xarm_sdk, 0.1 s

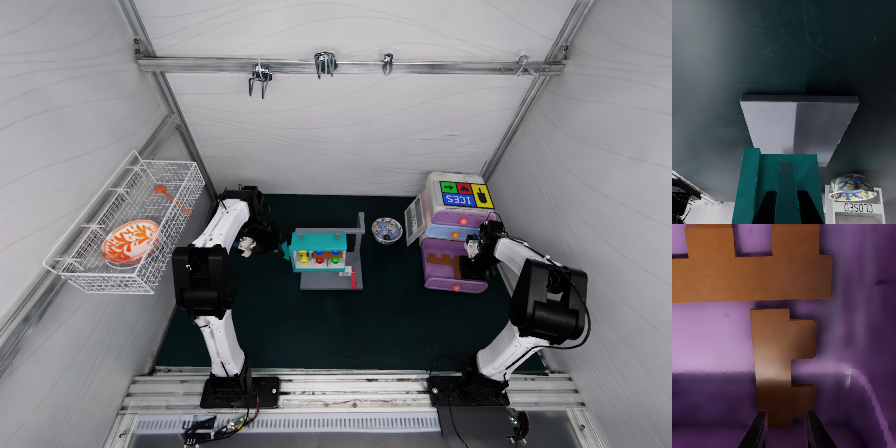R 330 -395 54, 18 -4 -98, -13 -99 2, 25. L 364 228 145, -1 -42 -91, 100 0 -2, 10. Camera -125 64 865, 64 -2 -76, -1 -100 1
right.set_servo_cartesian([330.0, -394.9, 54.3, 179.0, -10.4, -7.4])
right.set_gripper_position(240)
left.set_servo_cartesian([363.8, 227.7, 144.6, -178.9, 25.1, 90.5])
left.set_gripper_position(96)

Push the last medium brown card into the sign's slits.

right.set_servo_cartesian([343.6, -395.2, 57.8, 179.9, -14.6, -6.2])
right.set_gripper_position(362)
left.set_servo_cartesian([363.6, 227.7, 144.6, -178.9, 25.1, 90.6])
left.set_gripper_position(0)
